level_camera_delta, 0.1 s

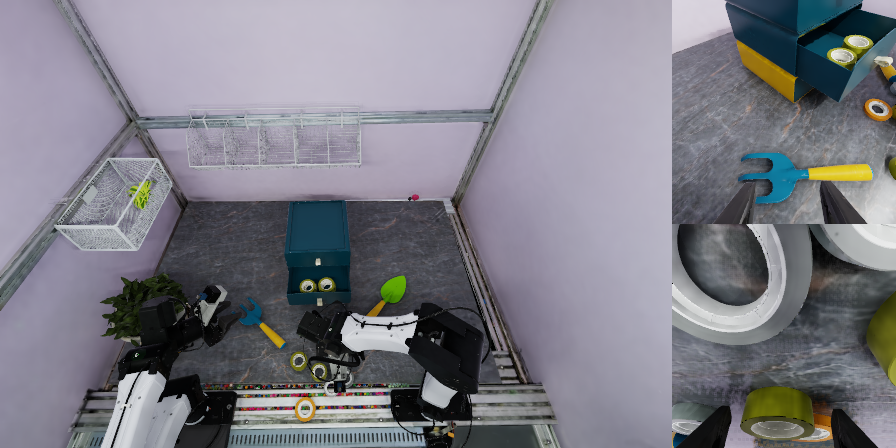R -3 879 270, 0 97 25, -100 1 -3, 72. L -289 753 320, 58 50 64, 75 0 -67, 45. Camera 899, -1 77 64, 100 1 0

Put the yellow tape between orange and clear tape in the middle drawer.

R500500500500500500496 L500500500500500500501
